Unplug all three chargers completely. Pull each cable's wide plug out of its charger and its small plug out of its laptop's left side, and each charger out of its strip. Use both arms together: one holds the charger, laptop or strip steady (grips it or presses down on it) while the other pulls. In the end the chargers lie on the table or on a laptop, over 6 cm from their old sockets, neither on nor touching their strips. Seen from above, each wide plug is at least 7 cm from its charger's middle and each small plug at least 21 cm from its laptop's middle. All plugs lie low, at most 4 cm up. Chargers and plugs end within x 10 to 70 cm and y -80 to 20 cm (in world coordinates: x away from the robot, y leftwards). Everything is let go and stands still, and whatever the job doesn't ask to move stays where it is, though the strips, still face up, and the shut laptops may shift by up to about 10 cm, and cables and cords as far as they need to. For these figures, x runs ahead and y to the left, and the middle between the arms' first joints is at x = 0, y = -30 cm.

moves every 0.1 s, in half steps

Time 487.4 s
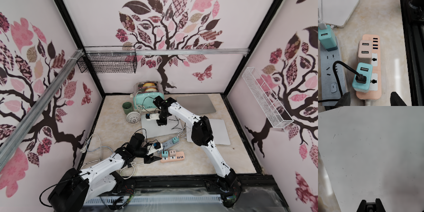C550 R497706377476597500503500600013 L500696319581557510515496401046

R517558496501504473500 L470474494493500542490
R516544496501504480500 L487460511503498536490
R514536495500502484500 L501488513503496528490
R512534495500502485500 L506522508498496522491
R512534495500502485500 L498544501493494519494
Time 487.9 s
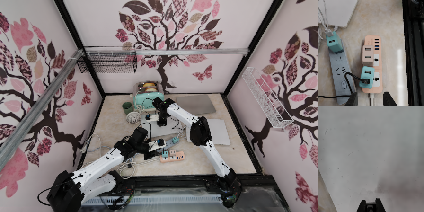C550 R498709377480598501504499600013 L501689321574567511514501401029

R512534495499502487500 L495534505495494513500
R510532492497502489500 L494522507497494510500
R508526494496502491500 L495520505498494508500
R506520493498500493500 L495518505498494508500
R505508497 L495518503496494507500
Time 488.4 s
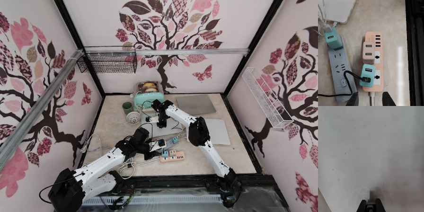C550 R499713376486599501505500600013 L500690321572569512515501401028

L495516503497496505500
L496514501497496503500
L498508499
L498504499
hold
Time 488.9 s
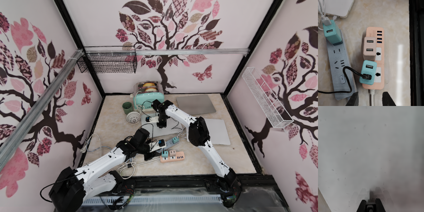C550 R499713376486599501505500600013 L500692321570571512517500401028

hold
hold
R500498500500500500529
R500498500500500500529
R500496500499500502518
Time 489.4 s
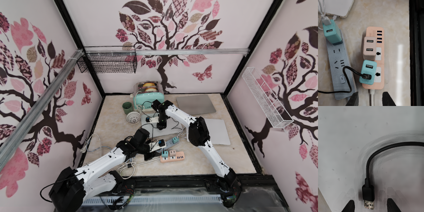C550 R500714376487599500505500600041 L500692321569571512517500401028

R498494501
R498494501
R495492503
R502484501 L498500501499508502500
R507476498500500500500 L495504503497516503500
